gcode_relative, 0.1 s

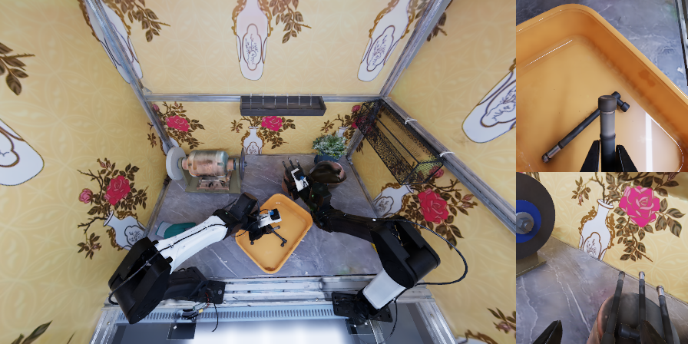R 443 -47 182, 86 49 -15, 51 -82 26, 59. L 217 47 113, 11 -71 -70, -97 -22 8, 10. Camera -45 74 796, 64 5 -77, 8 -100 0

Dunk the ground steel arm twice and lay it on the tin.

T1 G91 G1 X-1.4 Y1.5 Z0.4 A-1.1 B-1.3 C1.6 S59.4
T2 G91 G1 X5.2 Y3.5 Z3.5 A-2.3 B0.9 C3.5 S0.0
